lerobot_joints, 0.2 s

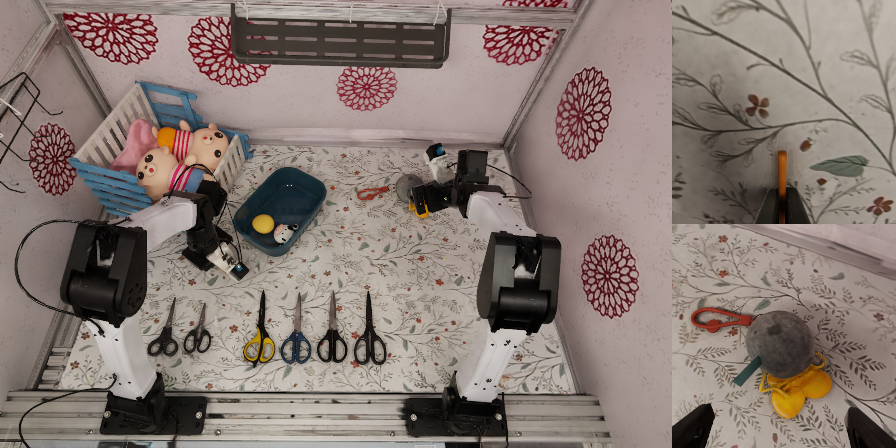R joints -4 112 79 -18 -18 -20, 504 -290 110, 62 26 -74, 38 -93 -1, 91. L joints -11 114 74 -51 -2 114, 344 238 15, -1 1 -100, -80 60 2, 3. Camera -107 -39 918, 53 -2 -85, 0 -100 2
{"right_j1.pos": -4.2, "right_j2.pos": 111.9, "right_j3.pos": 78.7, "right_j4.pos": -18.2, "right_j5.pos": -18.1, "right_j6.pos": -19.6, "right_grip.pos": 98, "left_j1.pos": -11.3, "left_j2.pos": 114.1, "left_j3.pos": 74.1, "left_j4.pos": -50.5, "left_j5.pos": -1.5, "left_j6.pos": 114.4, "left_grip.pos": 3}

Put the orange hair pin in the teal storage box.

{"right_j1.pos": -4.2, "right_j2.pos": 111.9, "right_j3.pos": 78.7, "right_j4.pos": -18.2, "right_j5.pos": -18.1, "right_j6.pos": -19.6, "right_grip.pos": 99, "left_j1.pos": -11.8, "left_j2.pos": 112.0, "left_j3.pos": 79.2, "left_j4.pos": -58.0, "left_j5.pos": -1.4, "left_j6.pos": 113.9, "left_grip.pos": 0}
